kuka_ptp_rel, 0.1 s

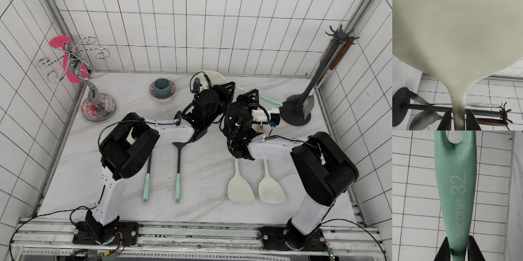R joints 37 102 52 50 67 85, 427 -175 228, 87 -49 0, -5 -9 -99, 14. L joints -44 122 79 41 -11 -95, 471 -99 217, 84 -54 -4, 7 5 100, 13. Camera -126 30 850, 54 -1 -84, 2 -100 2

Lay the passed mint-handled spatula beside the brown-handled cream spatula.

R: PTP_REL {A1 -0.13, A2 -0.35, A3 0.03, A4 -1.44, A5 -0.12, A6 0.69}
R: GRIP(34.3)
L: PTP_REL {A1 0.00, A2 -0.06, A3 -0.04, A4 -0.08, A5 0.00, A6 0.00}
L: GRIP(0.0)
